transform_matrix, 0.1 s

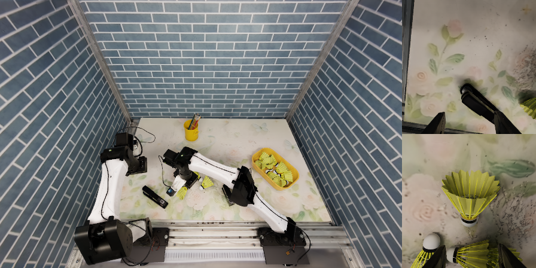R 230 134 83, 2 4 -100, 61 79 5, 53. L 247 348 189, 30 5 -95, 17 -99 0, 52. Camera -122 62 883, 64 0 -77, 0 -100 0
right matrix: -0.791 0.612 0.020 0.230 0.612 0.790 0.042 0.134 0.010 0.045 -0.999 0.083; gripper: 0.053
left matrix: 0.941 0.166 0.296 0.247 0.159 -0.986 0.048 0.348 0.300 0.002 -0.954 0.189; gripper: 0.052

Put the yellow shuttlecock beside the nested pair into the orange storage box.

right matrix: -0.769 0.639 0.010 0.227 0.639 0.769 0.022 0.140 0.006 0.023 -1.000 0.053
left matrix: 0.940 0.165 0.297 0.247 0.157 -0.986 0.049 0.348 0.301 0.001 -0.954 0.189; gripper: 0.053
